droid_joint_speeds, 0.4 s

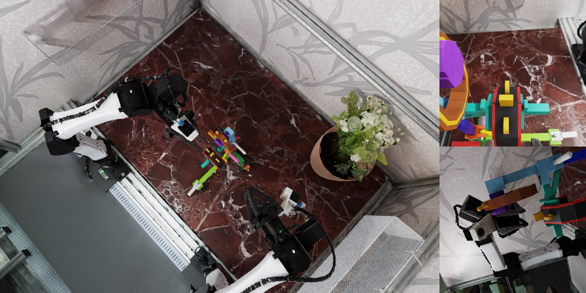R joints -10 84 87 -88 -82 19, 269 -182 356, 19 97 -14, -27 -9 -96, 46. L joints -24 85 87 -51 52 46, 270 37 317, 3 -89 -46, -100 -1 -6, 25. Camera 179 -152 1166, 15 15 -98, 71 -70 0

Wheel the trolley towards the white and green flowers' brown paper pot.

[0.00, 0.00, 0.00, 0.00, 0.00, 0.00, 0.51, -0.01, 0.01, 0.02, -0.02, -0.01, 0.01, 0.72]
